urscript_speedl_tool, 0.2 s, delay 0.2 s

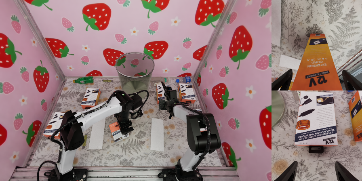R 215 810 544, 2 77 64, 100 0 -3, 71. L -77 748 349, -11 99 -4, 42 1 -91, 95. Camera 885, 0 77 63, 100 0 0

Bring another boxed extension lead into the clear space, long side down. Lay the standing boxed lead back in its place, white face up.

speedl(in_tool([0.000, 0.000, 0.000, 0.00, 0.00, 0.00]), a=5) # right
rq_move(60) # right
speedl(in_tool([-0.037, -0.014, -0.094, 0.48, -0.23, 0.83]), a=5) # left
rq_move(20) # left
